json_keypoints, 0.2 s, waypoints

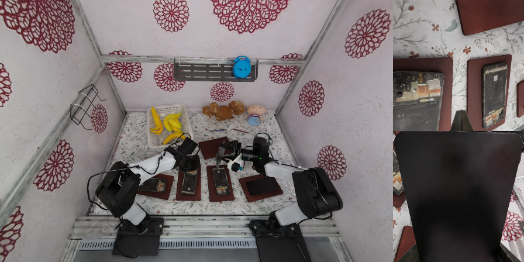R 311 -76 172, 25 95 -20, 36 10 93, 73. L 267 56 91, 23 -44 -87, 4 -89 46, 0. Camera -135 67 876, 64 -1 -77, 1 -100 2
{"right": {"points": [281.5, -189.4, 195.0, 294.7, -80.1, 128.4, 328.1, -71.1, 214.9]}, "left": {"points": [239.3, 108.8, 195.1, 267.3, 46.8, 95.8, 266.6, 64.6, 86.5]}}

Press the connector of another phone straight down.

{"right": {"points": [296.2, -184.9, 190.2, 319.8, -84.0, 124.4, 348.1, -76.0, 167.1]}, "left": {"points": [243.4, 98.8, 187.6, 257.1, 62.0, 73.8, 257.7, 81.5, 69.3]}}
